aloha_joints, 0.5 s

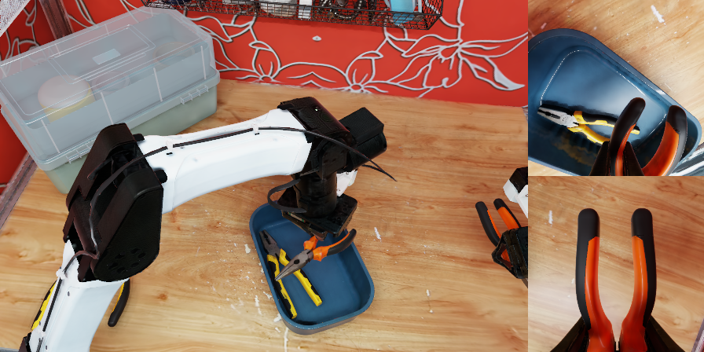R joints -17 70 52 -53 -14 -34, 260 -346 138, 39 12 -91, 32 -95 1, 46. L joints -51 122 109 -69 3 -24, 273 -47 113, 4 -13 -99, -46 -88 10, 13. Camera -109 1 724, 62 7 -78, 13 -99 1
[-0.890, 2.132, 1.902, -1.198, 0.057, -0.412, 0.13, -0.305, 1.213, 0.913, -0.926, -0.244, -0.600, 0.48]

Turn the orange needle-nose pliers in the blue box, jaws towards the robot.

[-0.920, 2.105, 1.890, -1.206, -0.079, -0.936, 0.00, -0.305, 1.213, 0.913, -0.926, -0.244, -0.600, 0.02]
